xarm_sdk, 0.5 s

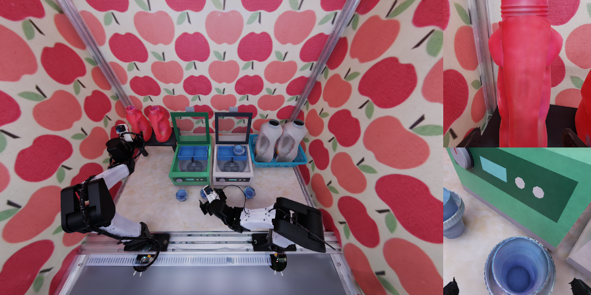R 200 19 78, 68 55 -48, 64 -77 1, 94. L 490 443 267, 98 18 -4, 18 -98 0, 68. Camera -52 -55 797, 64 0 -77, 0 -100 0
right.set_servo_cartesian([200.2, 18.8, 78.2, 178.4, -61.6, 40.8])
right.set_gripper_position(847)
left.set_servo_cartesian([490.1, 442.7, 266.9, 173.5, -87.5, 16.6])
left.set_gripper_position(614)

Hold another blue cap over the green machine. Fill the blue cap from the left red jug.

right.set_servo_cartesian([216.0, 32.2, 61.6, 179.0, -62.4, 40.4])
right.set_gripper_position(846)
left.set_servo_cartesian([524.9, 444.8, 263.6, 178.0, -89.2, 11.8])
left.set_gripper_position(615)
